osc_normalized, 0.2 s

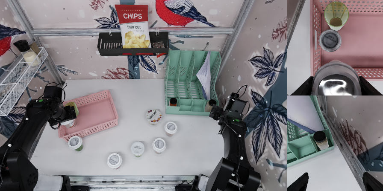R 331 -471 187, 66 -34 -67, -45 -89 0, 84. L 318 345 172, 35 14 -93, 36 -93 0, 71. Camera -124 -59 875, 64 0 -76, 0 -100 -1

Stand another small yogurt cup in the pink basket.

[0.000, 0.000, 0.000, 0.000, 0.000, 0.000, -0.99, 0.001, -0.008, -0.248, 0.000, 0.004, 0.000, -0.58]
